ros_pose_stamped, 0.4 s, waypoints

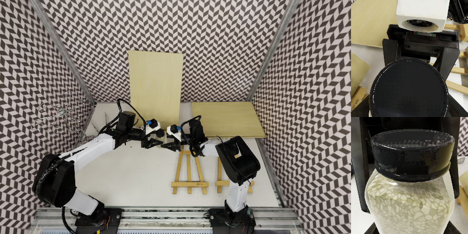R 317 13 162, 0 99 -14, 100 0 0, 54. L 317 29 198, 15 -89 -44, -99 -17 0, 60. Camera -110 -59 881, 63 1 -78, 0 -100 -1
right_pose: {position: {x: 0.3168, y: 0.0129, z: 0.1616}, orientation: {x: -0.535, y: -0.531, z: -0.464, w: 0.465}}
right_gripper: {position: 0.0538}
left_pose: {position: {x: 0.3174, y: 0.0286, z: 0.1984}, orientation: {x: 0.648, y: -0.546, z: 0.404, w: 0.343}}
left_gripper: {position: 0.0597}

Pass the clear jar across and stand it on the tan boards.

right_pose: {position: {x: 0.3192, y: 0.0128, z: 0.1609}, orientation: {x: -0.540, y: -0.529, z: -0.467, w: 0.460}}
right_gripper: {position: 0.0131}
left_pose: {position: {x: 0.3162, y: 0.0293, z: 0.1974}, orientation: {x: 0.649, y: -0.546, z: 0.404, w: 0.343}}
left_gripper: {position: 0.0797}
